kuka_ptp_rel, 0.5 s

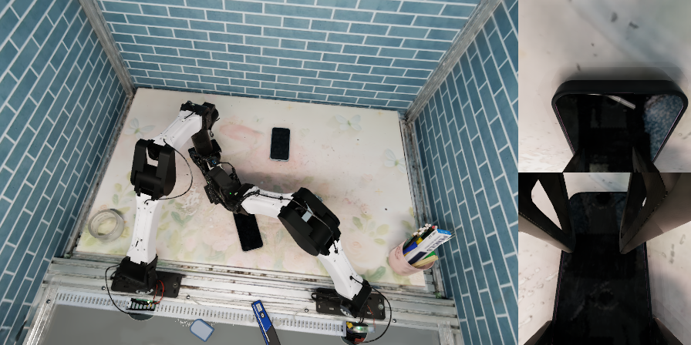R joints 57 129 85 -4 15 16, 348 139 14, 58 38 -72, 56 -83 1, 75. L joints -12 137 116 -78 10 -44, 406 182 25, -20 -13 -97, 53 -85 1, 40. Camera -128 -24 988, 48 3 -88, 10 -100 2

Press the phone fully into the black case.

R: PTP_REL {A1 0.00, A2 0.07, A3 0.00, A4 0.24, A5 0.01, A6 -0.04}
R: GRIP(64.9)
L: PTP_REL {A1 2.42, A2 -0.65, A3 11.75, A4 -12.22, A5 -0.25, A6 2.12}
L: GRIP(80.6)
